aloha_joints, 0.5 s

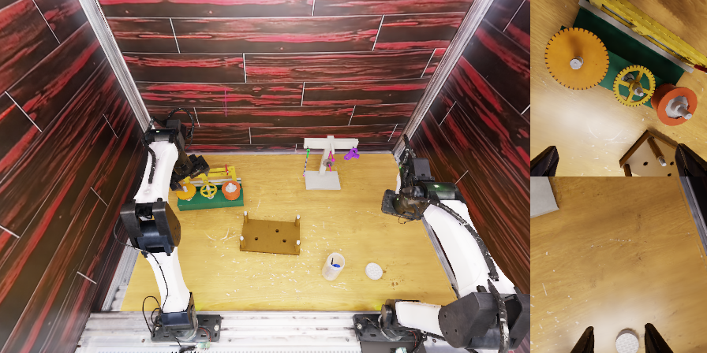R joints -1 74 72 -64 7 16, 292 -332 214, 41 -13 -90, -32 -95 -1, 40. L joints 4 116 119 -83 6 -30, 420 318 199, 18 -8 -98, 54 -83 17, 89. Camera -124 62 885, 63 0 -77, 0 -100 -1
[0.067, 2.031, 2.084, -1.451, 0.101, -0.529, 0.96, -0.024, 1.295, 1.258, -1.114, 0.118, 0.271, 0.43]

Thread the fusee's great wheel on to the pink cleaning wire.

[0.121, 2.139, 2.046, -1.324, -0.013, -0.420, 0.96, -0.024, 1.295, 1.258, -1.114, 0.118, 0.271, 0.43]
